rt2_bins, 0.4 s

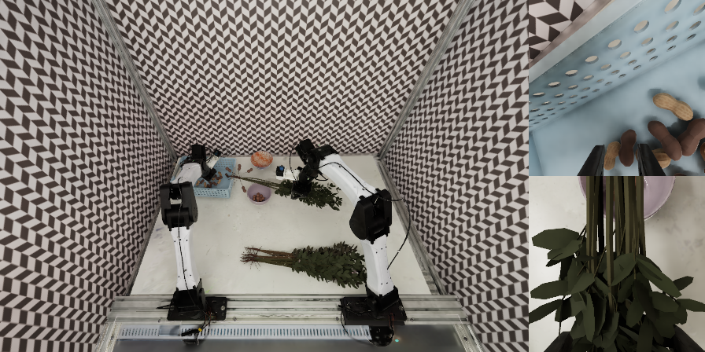R 411 -55 142, 5 35 -94, 98 -19 -2, 72. L 594 359 46, 56 5 -82, -46 -81 -36, 26. Camera -115 55 888, 63 2 -78, 0 -100 -2

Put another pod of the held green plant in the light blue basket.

0 128 128 129 128 128 128 73 125 119 162 122 126 124 182
